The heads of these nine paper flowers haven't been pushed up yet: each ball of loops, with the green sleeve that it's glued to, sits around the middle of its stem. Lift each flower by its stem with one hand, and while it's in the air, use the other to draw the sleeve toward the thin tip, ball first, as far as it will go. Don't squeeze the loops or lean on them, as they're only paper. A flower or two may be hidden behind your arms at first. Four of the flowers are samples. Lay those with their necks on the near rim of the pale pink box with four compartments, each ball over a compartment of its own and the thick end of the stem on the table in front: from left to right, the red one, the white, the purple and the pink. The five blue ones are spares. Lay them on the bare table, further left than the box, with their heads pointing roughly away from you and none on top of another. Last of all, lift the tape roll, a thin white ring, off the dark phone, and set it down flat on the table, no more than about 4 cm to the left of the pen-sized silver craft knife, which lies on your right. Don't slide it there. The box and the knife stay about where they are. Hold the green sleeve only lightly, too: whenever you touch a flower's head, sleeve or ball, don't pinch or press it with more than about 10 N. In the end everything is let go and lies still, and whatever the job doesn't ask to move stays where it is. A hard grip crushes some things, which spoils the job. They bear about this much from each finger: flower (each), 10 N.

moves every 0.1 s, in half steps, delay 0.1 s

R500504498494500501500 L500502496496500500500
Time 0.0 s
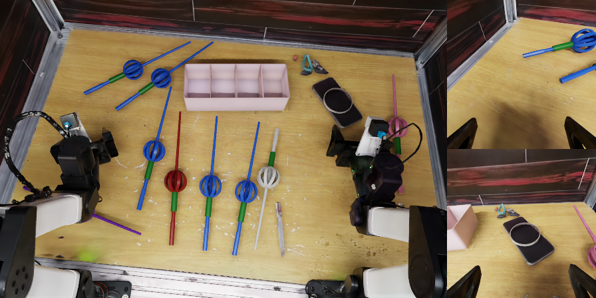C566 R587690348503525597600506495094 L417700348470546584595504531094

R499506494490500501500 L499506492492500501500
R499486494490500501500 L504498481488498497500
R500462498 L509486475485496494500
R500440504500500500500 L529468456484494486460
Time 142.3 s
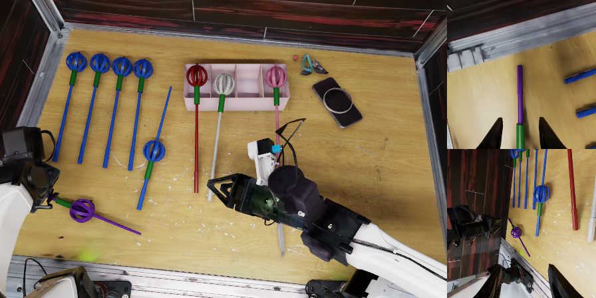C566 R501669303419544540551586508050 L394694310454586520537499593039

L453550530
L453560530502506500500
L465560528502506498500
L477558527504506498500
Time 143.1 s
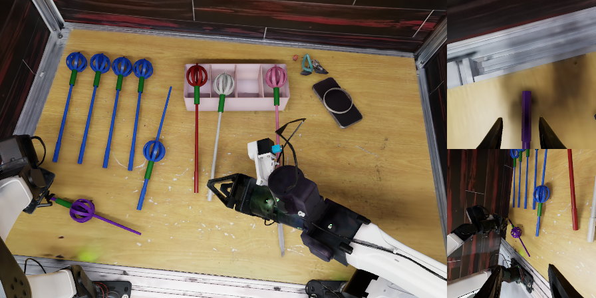C566 R501669303419544540551586508050 L385711312452586516534502594039

L505524509502506496500
L505518509500506496500
L505514507500506496500
L505512507499506494500
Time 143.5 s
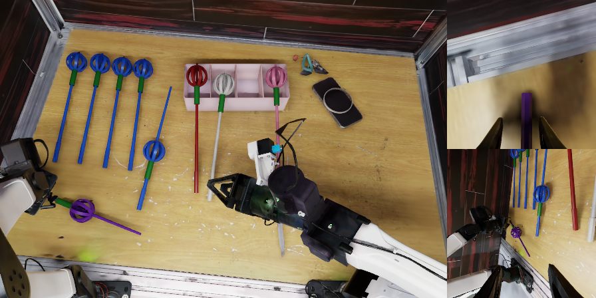C566 R501669303419544540551586508050 L384713312452586516534501594039

L507510505499506494500
L507510505499506494500
L507510505499506494500
L506510503499506494500
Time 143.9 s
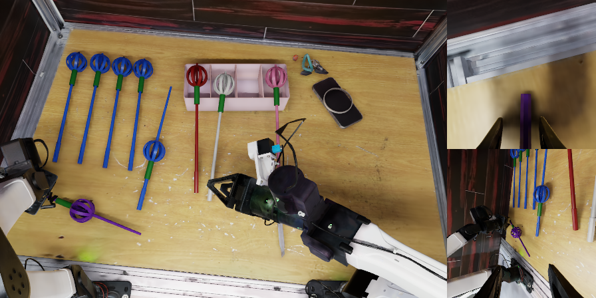C566 R501669303419544540551586508050 L384713312452586517535501594039

L506508503500504496500
L504506502
L502502502
hold
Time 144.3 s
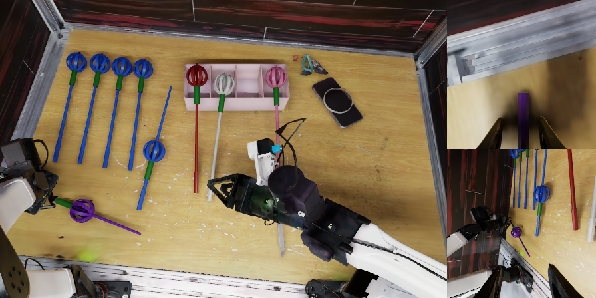C566 R501669303419544540551586508050 L385714313454587517536500593039

hold
hold
L502502500498500498470
L502502500498500500470
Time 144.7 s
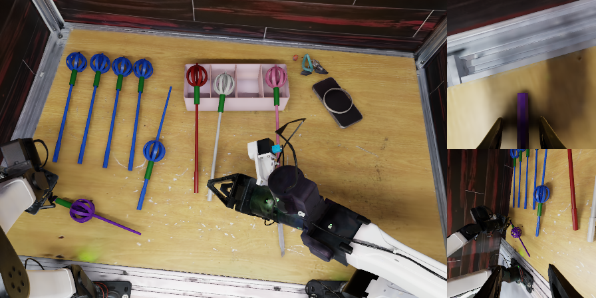C566 R501669303419544540551586508050 L385714313454587518536500593033

L502502500500500498483
hold
hold
hold
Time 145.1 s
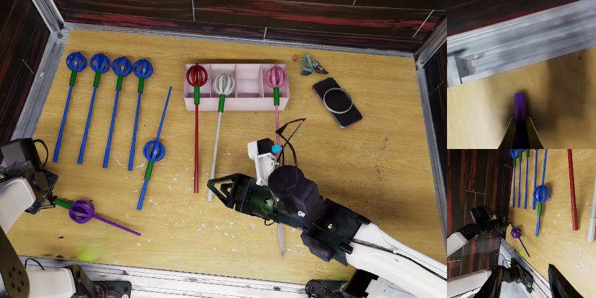C566 R501669303419544540551586508050 L385714313454587517536501593011

R502500502509496495500 L505500493496500498500
R504500502517492490500 L507496489494500497500
R508502503538484479500 L511480491495500495500
R515502506553476469500 L515462492497502492500
R525502509575466455500 L535440506509506489500
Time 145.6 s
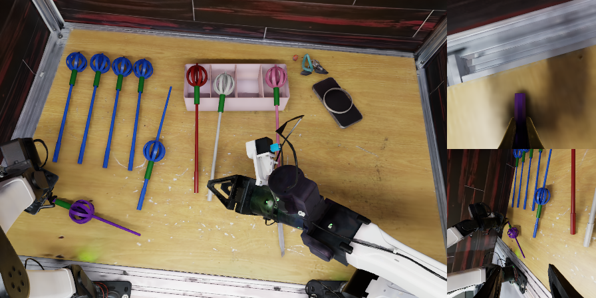C566 R501669303420544540554582519050 L386714312456588516537502593011

R533500510592458445500 L551420520523510487500
R540496511605452437500 L586410542542518481500
R542496511611448432500 L615414553553526473500
R544500513614448426490 L647428551558536463500
